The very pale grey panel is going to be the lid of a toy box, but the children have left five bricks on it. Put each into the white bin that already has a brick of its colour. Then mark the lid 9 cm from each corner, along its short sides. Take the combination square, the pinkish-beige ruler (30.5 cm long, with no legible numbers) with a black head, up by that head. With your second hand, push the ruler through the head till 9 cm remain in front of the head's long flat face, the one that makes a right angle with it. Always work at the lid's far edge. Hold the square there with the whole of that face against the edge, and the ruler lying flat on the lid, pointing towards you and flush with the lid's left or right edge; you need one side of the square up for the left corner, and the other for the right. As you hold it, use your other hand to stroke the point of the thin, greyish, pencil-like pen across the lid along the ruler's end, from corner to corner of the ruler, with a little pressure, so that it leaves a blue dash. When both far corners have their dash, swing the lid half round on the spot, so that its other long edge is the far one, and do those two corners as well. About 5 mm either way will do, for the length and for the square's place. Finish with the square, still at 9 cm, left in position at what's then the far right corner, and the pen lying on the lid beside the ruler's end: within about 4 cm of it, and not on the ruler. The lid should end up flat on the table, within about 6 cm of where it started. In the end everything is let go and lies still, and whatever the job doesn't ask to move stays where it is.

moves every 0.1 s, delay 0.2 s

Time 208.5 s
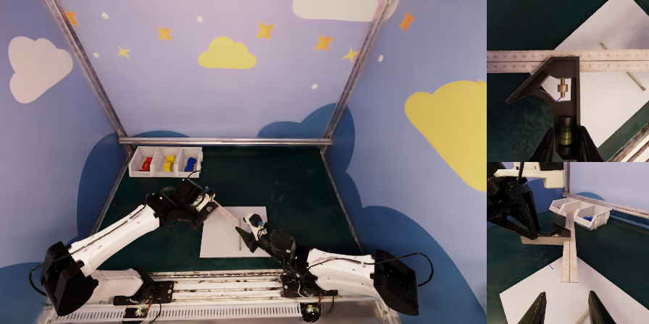C549 R502687335426521564565502576038 L466689344530589535575501434026

R506514512489528496500
R507511512489529497500
R509513512489530497500 L510505508500505500490
R511517511489529496500 L520508516500510500490
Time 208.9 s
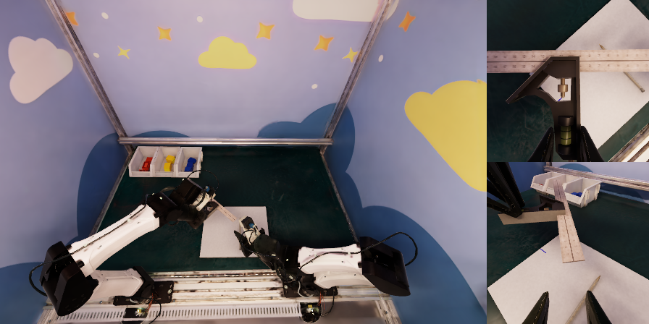C549 R501696334441537572578503563035 L466689345530588535575500434026

R512519509489529495500 L529512524501515500490
R513520507489529494500 L535508529502518499490
R513519506490528494500 L536503532504520497490
R515520505490528493500 L537500533505520496490
